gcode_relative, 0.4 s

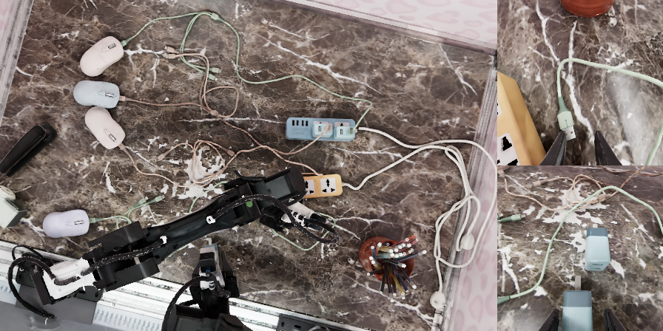R 130 -24 41, 68 24 -69, 36 -93 3, 44. L 270 -191 28, -13 -63 -76, -98 18 2, 29. Camera 305 -52 1169, 4 0 -100, 24 -97 1

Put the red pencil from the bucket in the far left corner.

T1 G91 G1 X-10.0 Y-38.3 Z30.1 A-0.5 B1.5 C-1.6 S44.2
T2 G91 G1 X3.5 Y13.6 Z51.3 A-3.8 B2.5 C0.1 S30.4
